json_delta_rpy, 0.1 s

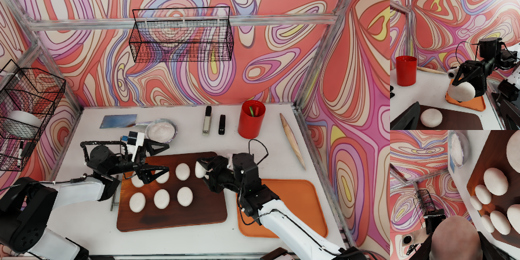R 281 -81 189, 54 77 -33, -40 -11 -91, 53. L 283 35 241, 14 -98 10, -97 -12 21, 98. Camera -100 -99 854, 63 5 -78, 4 -100 -4

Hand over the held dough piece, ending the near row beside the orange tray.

{"right": {"position": {"x": 1.0, "y": 5.8, "z": 1.7}, "rotation": {"roll": 0.9, "pitch": -0.3, "yaw": 1.0}, "grip": 0.12}, "left": {"position": {"x": 0.3, "y": -0.3, "z": 0.8}}}
